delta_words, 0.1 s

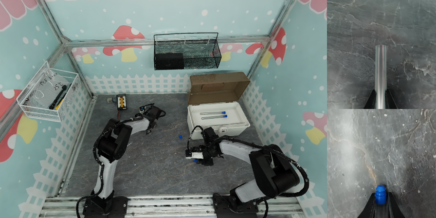R 188 870 321, -35 94 0, -1 0 100, 14. L -118 870 561, -24 82 52, 91 0 41, 13. Camera 884, 0 78 62, 100 1 0

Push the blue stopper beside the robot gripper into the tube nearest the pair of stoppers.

R right 4 up 28 cw 1 tipright 1 close 14 L up 33 near 5 tipnear 1 close 13
